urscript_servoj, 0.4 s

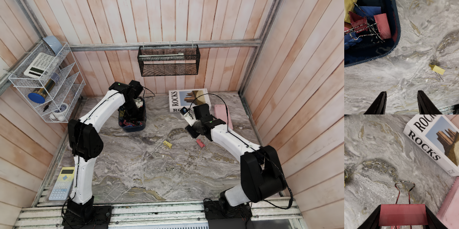R joints 18 83 55 -22 1 -27, 370 -185 135, 60 19 -78, 60 -75 28, 50. L joints -25 128 127 -83 9 -20, 398 91 144, 1 -17 -98, -10 -98 17, 41. Camera -142 -72 857, 64 -1 -77, -4 -100 -2
servoj([0.3197, 1.4545, 0.9626, -0.3851, 0.0156, -0.4636]) # right
rq_move(110) # right
servoj([-0.4310, 2.2350, 2.2086, -1.4571, 0.1572, -0.3450]) # left
rq_move(137) # left

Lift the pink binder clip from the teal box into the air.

servoj([0.1483, 1.7650, 1.3216, -0.9409, 0.0083, -0.7144]) # right
rq_move(141) # right
servoj([-0.4146, 2.3109, 2.2523, -1.3502, -0.0647, -0.1312]) # left
rq_move(135) # left
